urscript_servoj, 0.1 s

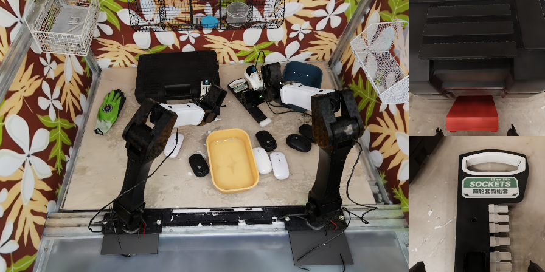R joints 15 115 77 -11 -8 -11, 491 -142 67, 57 32 -76, 48 -88 0, 81. L joints -38 123 79 -4 -32 -28, 471 49 49, 77 6 -63, 4 -100 -5, 46. Camera -186 44 869, 52 1 -86, -2 -100 -2
servoj([0.2602, 2.0081, 1.3405, -0.1975, -0.1472, -0.1865]) # right
rq_move(38) # right
servoj([-0.6602, 2.1495, 1.3823, -0.0701, -0.5535, -0.4830]) # left
rq_move(133) # left

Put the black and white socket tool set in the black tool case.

servoj([-0.6279, 2.1433, 1.5570, -0.3504, -0.4438, -0.5209]) # left
